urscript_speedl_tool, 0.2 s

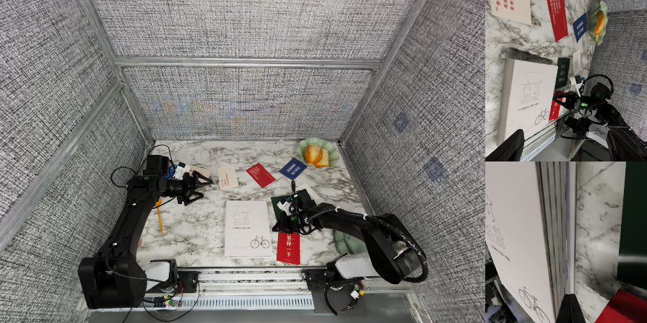R 151 837 329, -67 75 -1, 75 67 1, 0. L -131 638 401, 79 53 31, 49 -85 20, 78. Camera 868, 1 77 64, 100 -2 0

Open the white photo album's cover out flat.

speedl(in_tool([0.001, -0.006, 0.004, 0.00, 0.00, 0.00]), a=5) # right
rq_move(255) # right
speedl(in_tool([0.001, 0.001, 0.004, 0.00, 0.00, 0.00]), a=5) # left
rq_move(43) # left
